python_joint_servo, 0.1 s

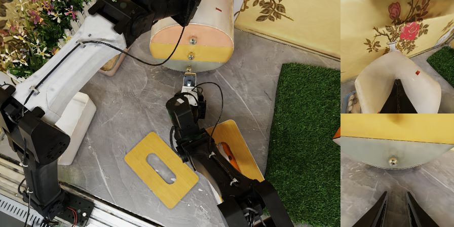R joints 48 133 81 17 29 15, 453 69 29, 84 21 -50, 28 -96 7, 41. L joints -16 122 121 -30 7 5, 588 125 274, 79 -33 -51, -40 -92 -2, 0. Camera 162 13 742, 27 12 -96, 37 -93 -1
right.servo_j([0.830, 2.319, 1.410, 0.291, 0.503, 0.258])
right.gripper.move(0.041)
left.servo_j([-0.272, 2.133, 2.112, -0.521, 0.122, 0.087])
left.gripper.move(0.000)

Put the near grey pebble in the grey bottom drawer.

right.servo_j([0.819, 2.328, 1.444, 0.377, 0.466, 0.248])
right.gripper.move(0.040)
left.servo_j([-0.276, 2.149, 2.124, -0.563, 0.134, 0.092])
